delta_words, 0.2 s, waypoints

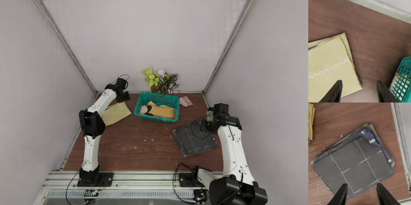R 319 619 306, 9 93 35, 97 0 -26, 45. L -255 669 601, -1 90 43, 96 -11 26, 51. Camera 798, -1 76 65, 100 1 0

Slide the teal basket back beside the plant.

R right 0 tipaway 0 open 1 L right 81 up 15 near 31 cw 23 tipleft 1 close 1
